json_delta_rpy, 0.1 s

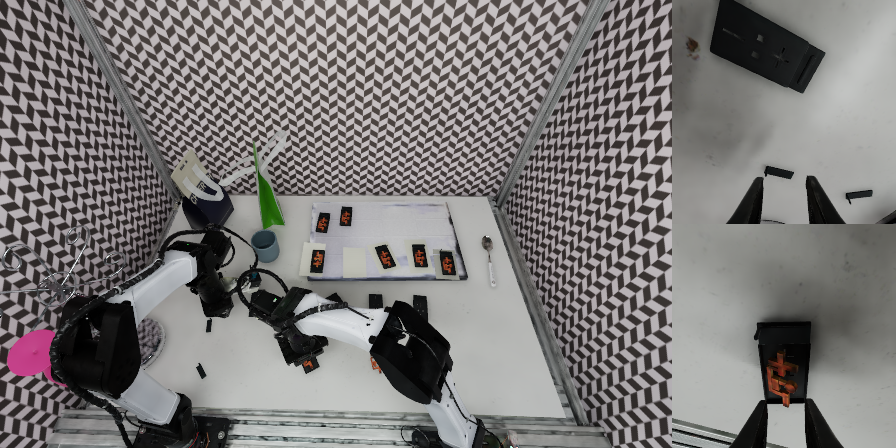R 174 42 42, -2 -3 -100, 50 -86 1, 23. L 271 272 68, 0 1 -100, -87 -50 0, 32. Camera -102 -61 881, 64 5 -77, 6 -100 -2

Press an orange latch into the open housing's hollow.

{"right": {"position": {"x": -0.4, "y": -0.1, "z": 0.0}, "rotation": {"roll": 0.0, "pitch": -0.1, "yaw": -0.1}, "grip": 0.10}}
